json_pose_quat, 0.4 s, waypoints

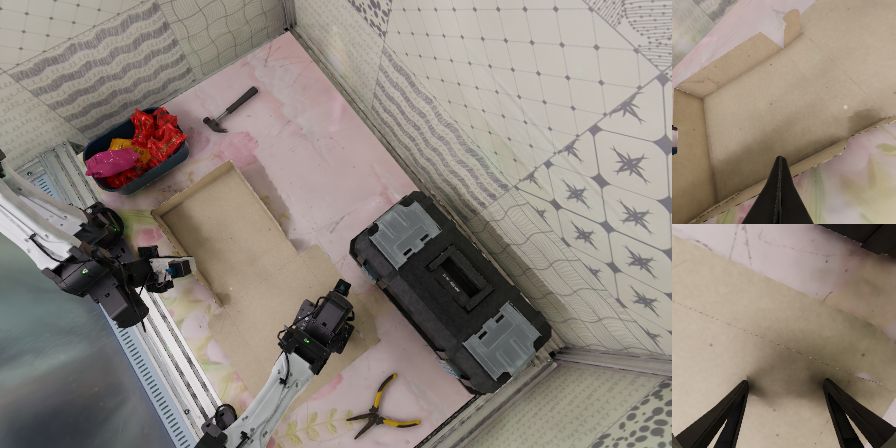R 327 -189 16, 27 12 -95, 41 -91 0, 80. L 144 115 78, 71 -4 -71, -42 -83 -37, 0. Camera 329 -209 938, 16 21 -96, 80 -60 1
{"right": {"position": [0.327, -0.189, 0.016], "rotation": [0.032, -0.966, -0.209, -0.147], "gripper": 0.080}, "left": {"position": [0.144, 0.115, 0.078], "rotation": [0.094, -0.882, 0.276, -0.372], "gripper": 0.000}}

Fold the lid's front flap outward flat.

{"right": {"position": [0.325, -0.189, 0.002], "rotation": [0.032, -0.967, -0.213, -0.138]}, "left": {"position": [0.149, 0.139, 0.107], "rotation": [0.040, -0.929, 0.180, -0.321]}}
